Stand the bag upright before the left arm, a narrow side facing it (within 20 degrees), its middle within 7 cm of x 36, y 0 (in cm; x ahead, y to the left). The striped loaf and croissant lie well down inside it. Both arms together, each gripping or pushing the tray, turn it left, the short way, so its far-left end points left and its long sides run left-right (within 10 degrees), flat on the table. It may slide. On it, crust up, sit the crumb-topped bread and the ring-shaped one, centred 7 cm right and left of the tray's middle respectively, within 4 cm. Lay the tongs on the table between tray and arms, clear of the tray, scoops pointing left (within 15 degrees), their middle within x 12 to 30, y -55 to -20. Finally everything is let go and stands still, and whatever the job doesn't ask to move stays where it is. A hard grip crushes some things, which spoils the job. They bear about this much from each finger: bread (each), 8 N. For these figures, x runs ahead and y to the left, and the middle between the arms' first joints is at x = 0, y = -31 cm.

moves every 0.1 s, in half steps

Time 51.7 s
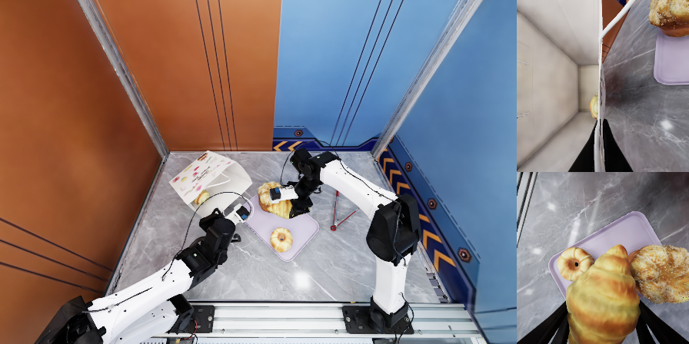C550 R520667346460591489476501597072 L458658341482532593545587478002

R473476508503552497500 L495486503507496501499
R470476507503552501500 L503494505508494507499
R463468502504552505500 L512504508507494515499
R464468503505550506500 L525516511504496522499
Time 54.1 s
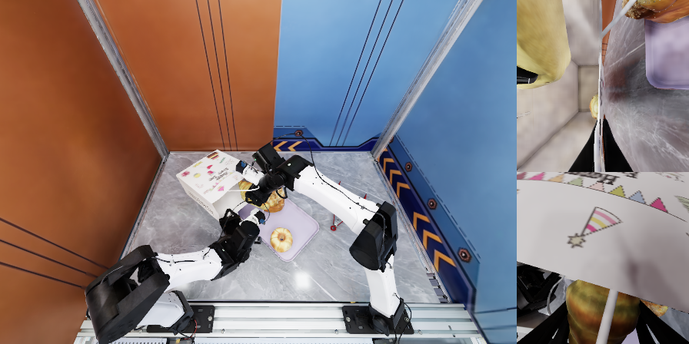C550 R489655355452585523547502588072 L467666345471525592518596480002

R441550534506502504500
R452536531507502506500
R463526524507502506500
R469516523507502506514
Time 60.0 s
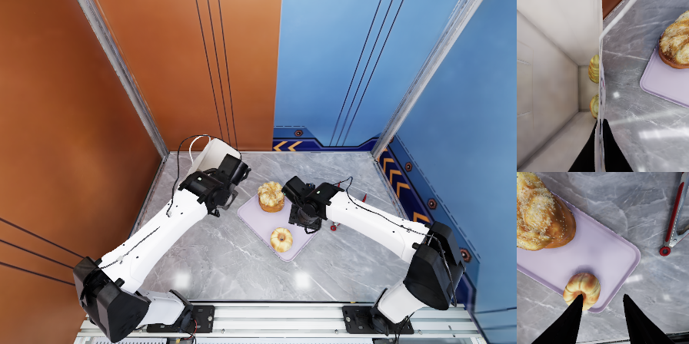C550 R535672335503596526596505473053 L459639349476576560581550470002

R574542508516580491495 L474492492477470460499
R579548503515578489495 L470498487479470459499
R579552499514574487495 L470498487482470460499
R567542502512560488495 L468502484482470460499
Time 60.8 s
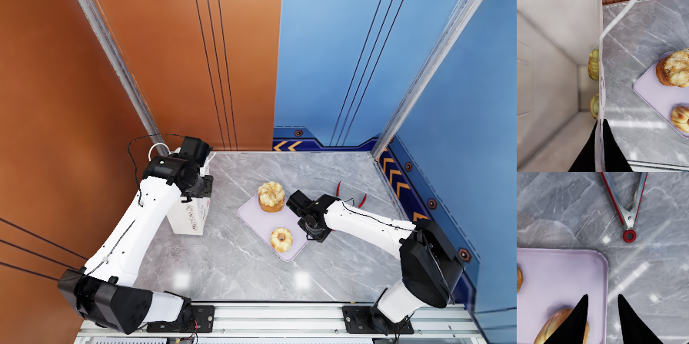C550 R548684332521595525572502431040 L446638348489589545599513498002

R521506508502508490500 L472488487503482472499
R521506508502506490500 L483504482500490480499
R520506506502504490500 L488524479496496486499
R518504505500502491500 L498526486494500492499
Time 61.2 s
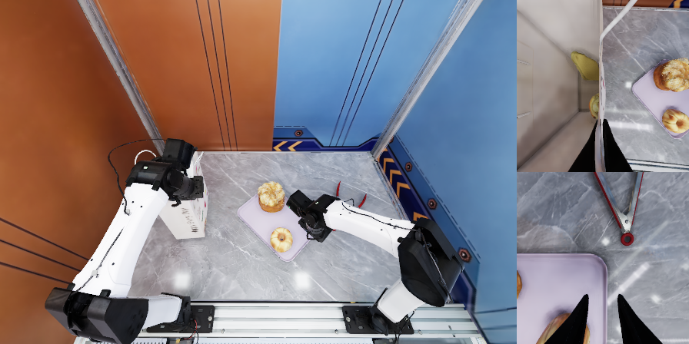C550 R549685332523594525570501429039 L441637345494589546600503507002

R512504503499502494500 L502516495496502495499
R507502501 L505504502
R504500498 L503504501
L502504499
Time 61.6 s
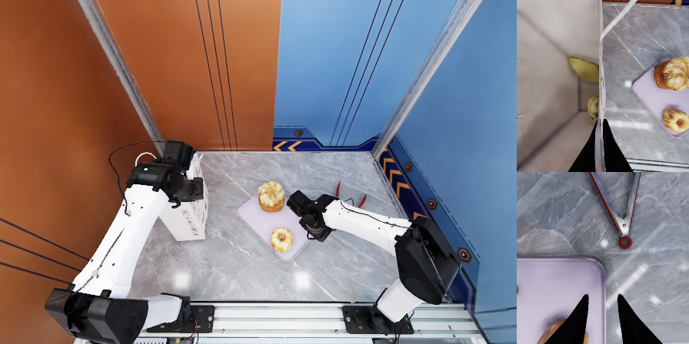C550 R551685333526593525570500428039 L441639344495589545600502508002

L502504499
hold
hold
hold
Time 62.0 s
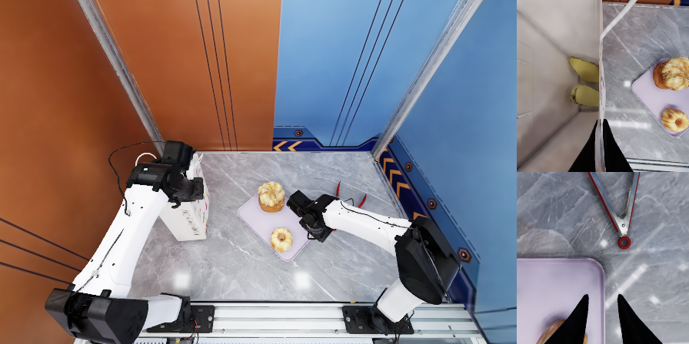C550 R551685333527593525570499428039 L441639344496589545600501507002

hold
hold
hold
hold
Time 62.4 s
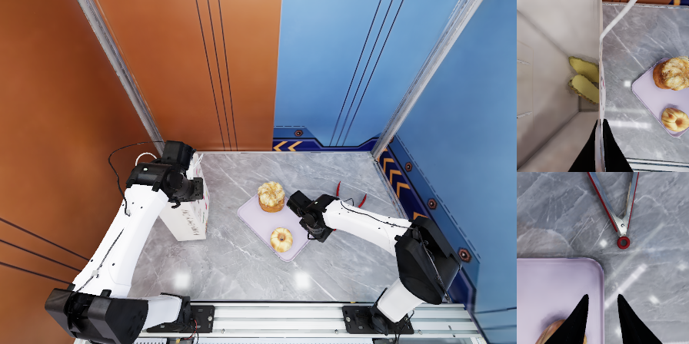C550 R551685333527593525570499428039 L441639344496589545600501507002

hold
hold
hold
hold
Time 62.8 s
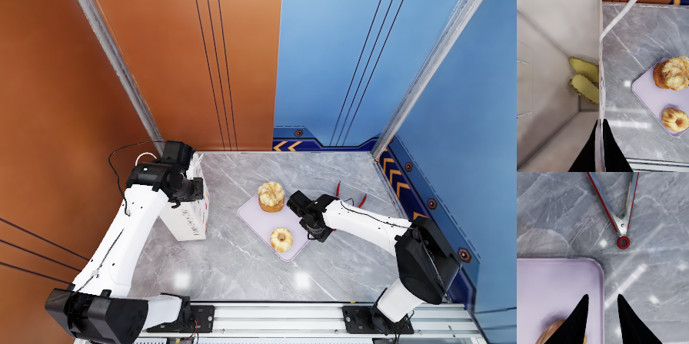C550 R551685333527593525570499428039 L441639344496589545600501507002

hold
hold
hold
hold
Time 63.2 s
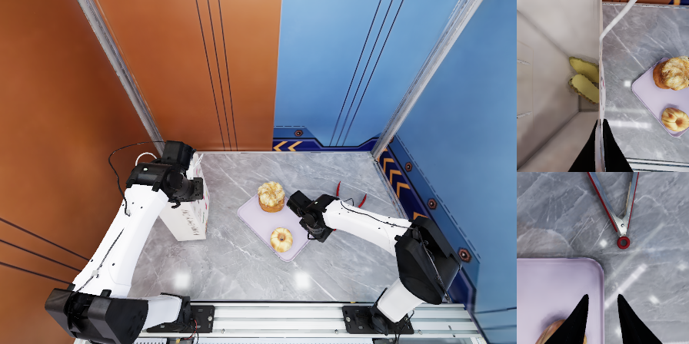C550 R551685333527593525570499428039 L441639344496589545600501507002

hold
hold
hold
L499502498497500499537
L499502498497500499537
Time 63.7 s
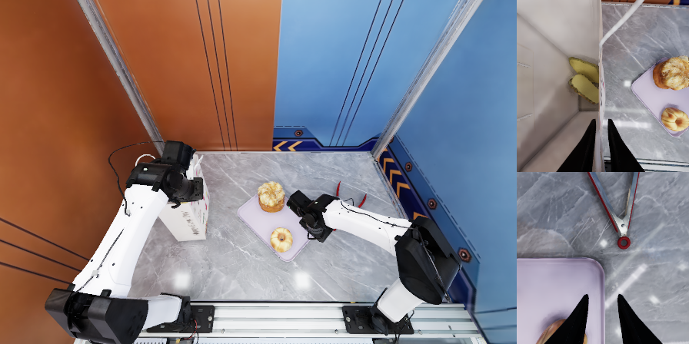C550 R551685333527593525570499428039 L441639344496589545600501507014

L498504492494500501523
L499508483490498502500
L499492470487500501500
L500474458487502501500
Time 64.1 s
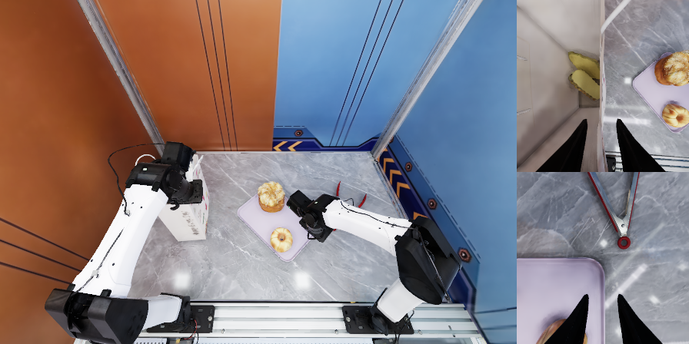C550 R551685333527593525570499428039 L441640342496591541600501507037

L513434472498510501500
L528404489506518499500
L540422510507526501500
L546458523503532501500
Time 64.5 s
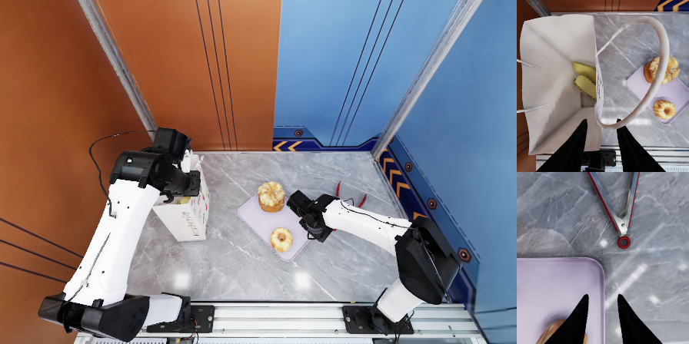C550 R551685333527593525570499428039 L444626341499589546600501499037

L555510534493536503500
L561530547491540504500
L563536550495540503500
L558534548500536500500
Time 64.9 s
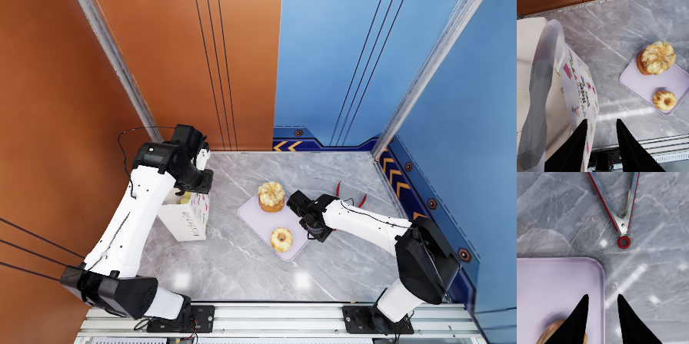C550 R551685333527593525570499428039 L451632347505592539598502481037

L554532550508536498500
L556540549508536498500
L560566549502538499500
L563586550496538502500
